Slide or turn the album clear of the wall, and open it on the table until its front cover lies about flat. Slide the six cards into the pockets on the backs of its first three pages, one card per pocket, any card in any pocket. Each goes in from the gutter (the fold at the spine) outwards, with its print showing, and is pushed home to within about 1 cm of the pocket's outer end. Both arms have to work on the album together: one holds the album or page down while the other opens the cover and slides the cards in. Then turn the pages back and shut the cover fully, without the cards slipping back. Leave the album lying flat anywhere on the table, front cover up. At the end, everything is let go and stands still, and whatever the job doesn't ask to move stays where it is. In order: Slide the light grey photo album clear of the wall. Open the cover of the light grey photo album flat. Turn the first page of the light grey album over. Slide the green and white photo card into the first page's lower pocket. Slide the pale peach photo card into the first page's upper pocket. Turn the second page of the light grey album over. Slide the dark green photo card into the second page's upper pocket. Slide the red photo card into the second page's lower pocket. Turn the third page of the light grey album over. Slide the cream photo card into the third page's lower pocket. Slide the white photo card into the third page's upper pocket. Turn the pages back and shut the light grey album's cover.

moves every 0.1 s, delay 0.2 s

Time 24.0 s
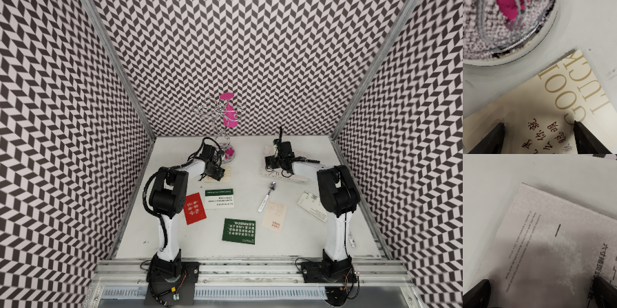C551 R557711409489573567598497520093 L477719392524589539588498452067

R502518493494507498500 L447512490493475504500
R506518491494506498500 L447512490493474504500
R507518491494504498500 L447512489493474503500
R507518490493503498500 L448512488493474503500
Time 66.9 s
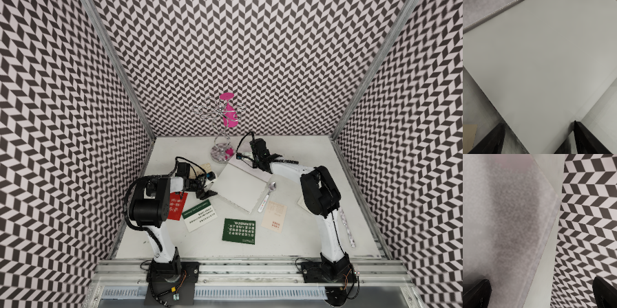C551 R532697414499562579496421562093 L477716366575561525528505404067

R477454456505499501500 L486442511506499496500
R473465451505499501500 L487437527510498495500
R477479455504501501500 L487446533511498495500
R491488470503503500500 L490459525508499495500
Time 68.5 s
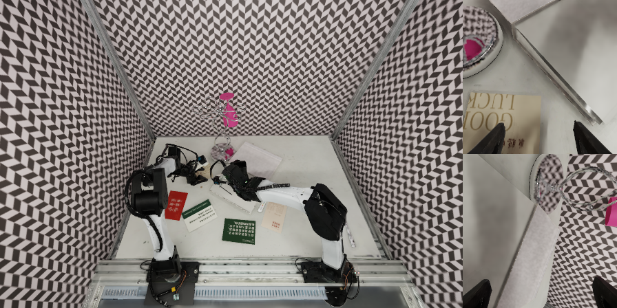C551 R506689376494556582490417556093 L464710382570567524534498406067

R491490472505504503500 L496473514510500494500
R491493473505505503500 L498475511509500494500
R489498468506505502500 L501479508508501495500
R492500473504504501500 L504483505506502497500
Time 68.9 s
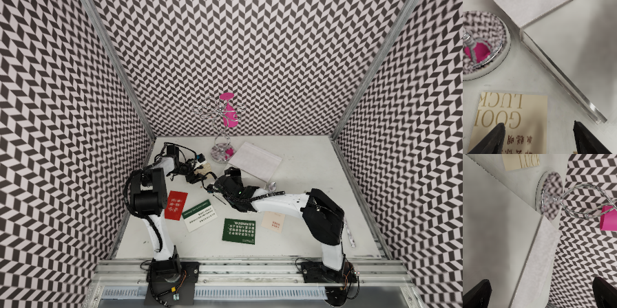C551 R499689366492553584491415553093 L463708384571565527535500406067

R493509472504503500500 L503485504505501498500
R494517473504504499500 L502488503504501499500
R491523470504504498500 L501492501
R492516476504504499500 L500497500
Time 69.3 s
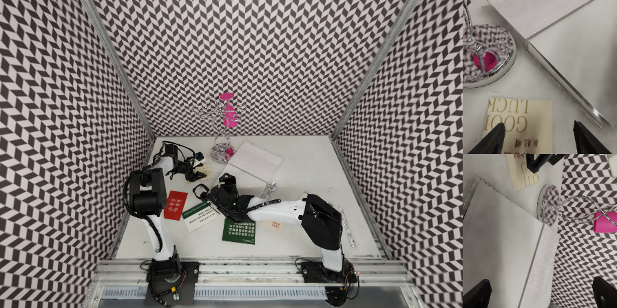C551 R493689357490550586494413550093 L463705386573561529535503406067

R494520481505504500500
R499520488506504501500
R500525490507504501500
R501524491506503500500
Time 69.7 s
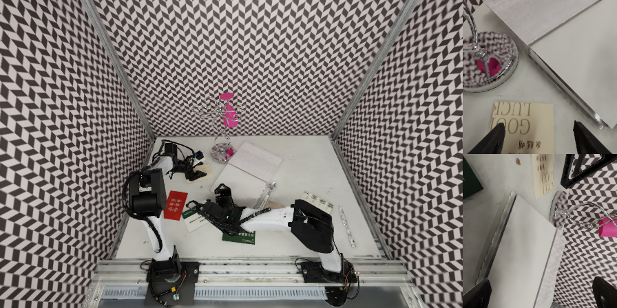C551 R489697349490549587492413548093 L463703386574560530534505406067

R502513497505503501500
R506503505505503503500
R508496508504504503500
R509497509504503501500
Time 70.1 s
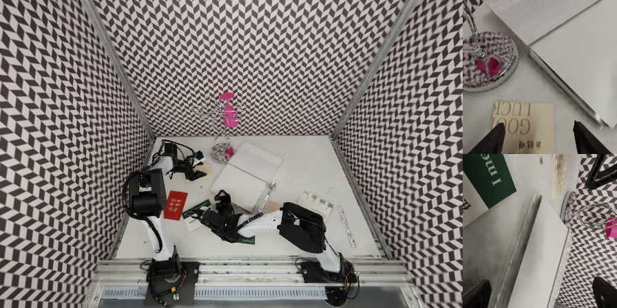C551 R488706347490547588491412546093 L463703386574560530534505406067

R509497510503503500500 L500502500
R510498510503502499500
R509499508502502499500
R508498506 L500503499
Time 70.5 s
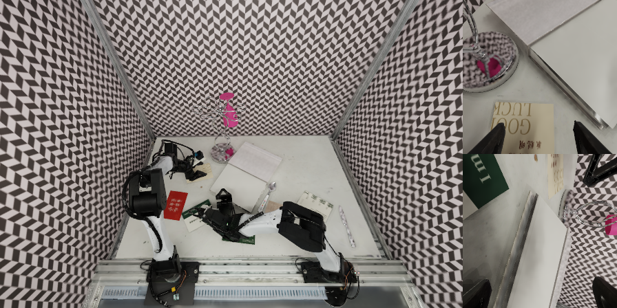C551 R489706349490545589493411545093 L463702386574560530534505406067

R507497505 L500503499
R507498505 L500503499
R507498505 L500503499
R505497504 L500503499
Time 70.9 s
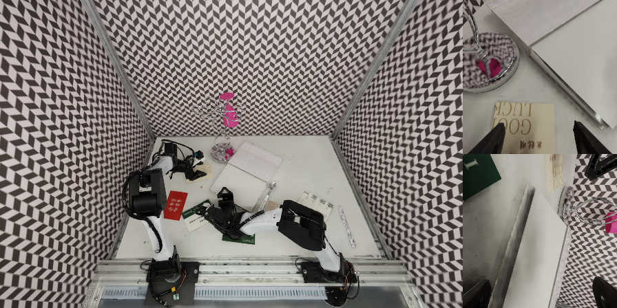C551 R491707351491544589493410544093 L463702386574560530534505406067

R504496502 L500502499
R503496501 L500502499
R503496500 L500502499
R503496500
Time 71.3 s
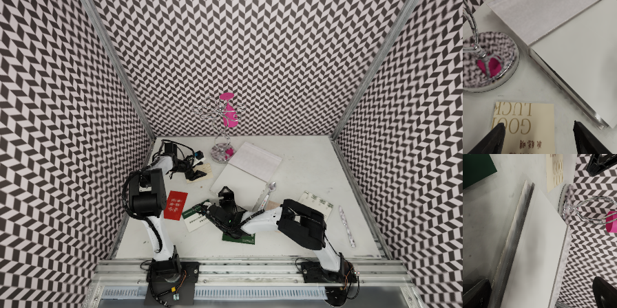C551 R492707352491544589493410544093 L463702386574560530534505406067

R503496500
R503496500
R503496500
R502495500
R502494501
R501494501
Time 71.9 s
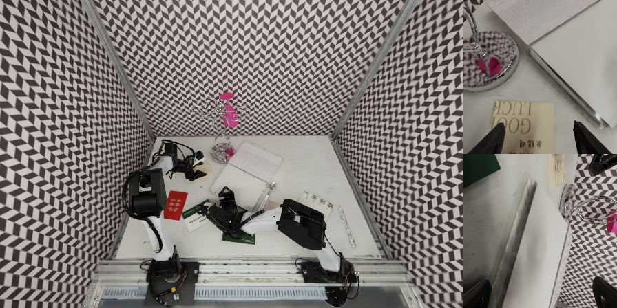C551 R492707352492545589493411544093 L463703386574561530534505406067

R501494501
R501495501
R501497500
hold
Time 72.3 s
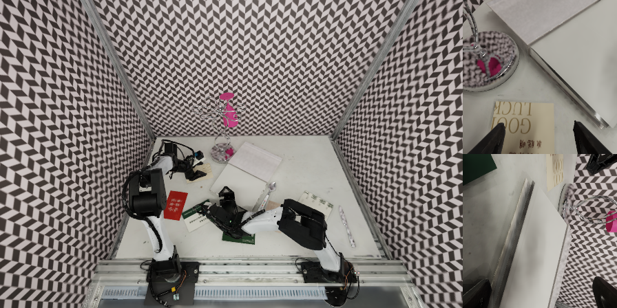C551 R492707352491544589493410544093 L463703386574561530534505406067

hold
hold
hold
hold
hold
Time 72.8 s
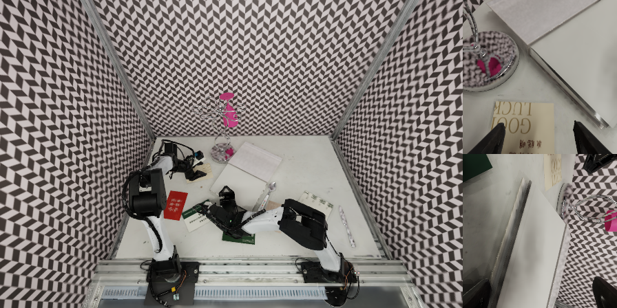C551 R492706352492544589493410543093 L463703386574561530534505406067

hold
R500499500
R499498500
R499498500
R499498500
R499498500
R499498500
R499498500
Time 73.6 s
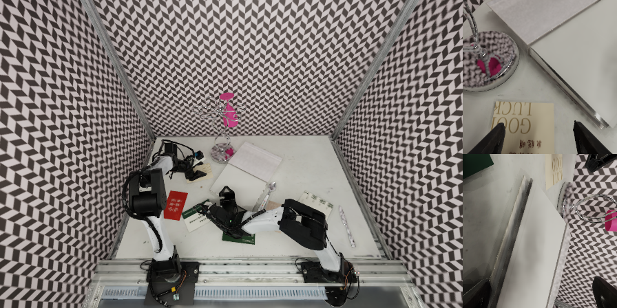C551 R493706352492544589493410544093 L463703386574561530534505406067

R499498500
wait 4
R499498500
R499498500
R499498500
R499498501
R499498501
R499498501
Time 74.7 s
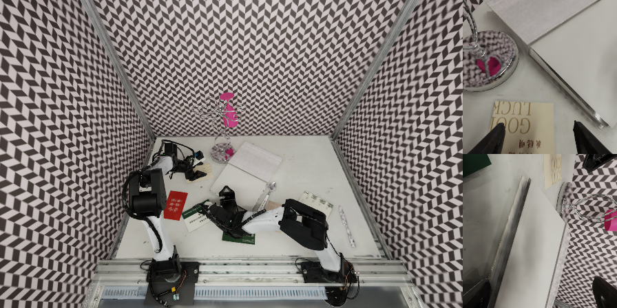C551 R493706352492544589493410544093 L463703386574561530534505406067

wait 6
R501501502
R502501503500501500500
R504501505
R505501506
R504501505500501500500
